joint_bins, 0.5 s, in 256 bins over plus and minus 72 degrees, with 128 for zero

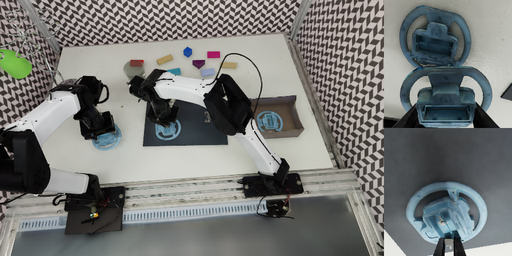R joints 55 130 110 -69 0 72, 253 52 45, -2 -2 -100, -30 -95 3, 8. L joints -10 78 51 -62 -1 -24, 211 271 77, -1 0 -100, 26 -97 0, 59. Camera -182 -31 836, 46 -1 -89, -7 -100 -2

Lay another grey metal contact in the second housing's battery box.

128 128 128 128 128 128 12 128 128 128 128 128 128 144
